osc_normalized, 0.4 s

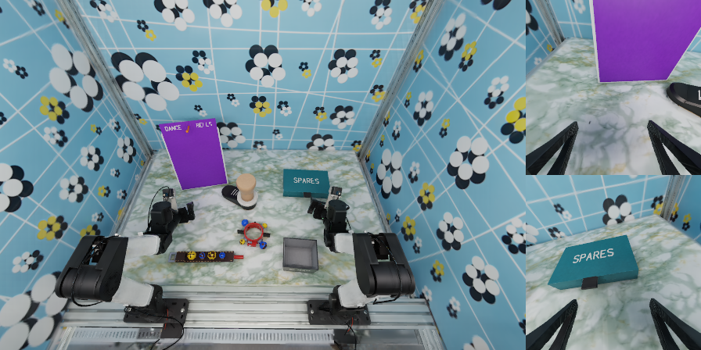R 388 -303 83, 90 -3 -44, -12 -98 -18, 93. L 372 296 73, 87 3 -49, 8 -99 8, 93. Camera -110 -53 880, 63 1 -78, 1 -100 0

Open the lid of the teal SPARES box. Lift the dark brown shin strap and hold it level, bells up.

[-0.004, 0.089, -0.009, 0.403, -0.005, -0.214, -1.00, -0.203, -0.019, 0.023, -0.251, 0.260, 0.282, -1.00]
